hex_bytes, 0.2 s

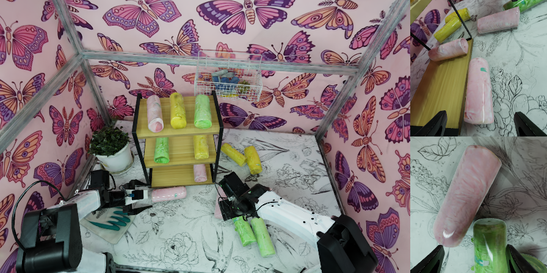R 127 804 354, -8 94 32, 96 -2 29, 69. L -197 790 393, 83 45 33, 14 41 -90, 73. Camera 882, 2 75 67, 100 -3 0

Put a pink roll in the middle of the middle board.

7D983D7E78197877F33A18008008008008008002D7
